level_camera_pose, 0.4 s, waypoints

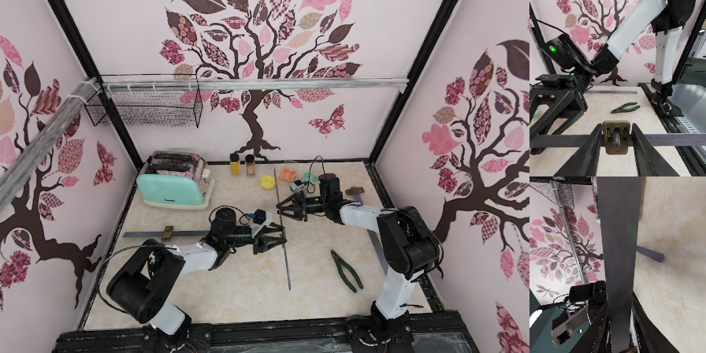R 70 723 496, -98 20 -2, 20 98 -2, 27. L 63 697 382, 100 6 6, 6 -3 -100, 36. Camera 889, 1 74 67, 100 -2 0
R517681374402520498520598498027 L516674345600506506506497400036

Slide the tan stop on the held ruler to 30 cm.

R517681374402520498520598499000 L516674345600506505506497400050
